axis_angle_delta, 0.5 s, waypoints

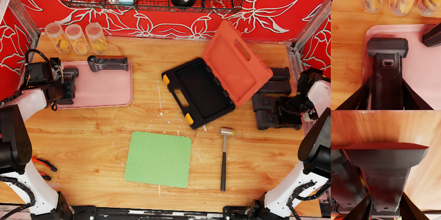R 333 -427 32, -1 11 -99, -100 4 2, 50. L 467 374 18, 57 2 -82, 5 -100 1, 60. Camera -2 -4 852, 41 -1 -91, 0 -100 2

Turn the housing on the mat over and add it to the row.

right position: -0.1 0.3 -0.8; rotation: -0.09 -0.10 0.99 0.4; gripper: 0.8
left position: 1.2 0.0 0.4; rotation: 0.00 -1.00 0.00 2.0; gripper: 6.0
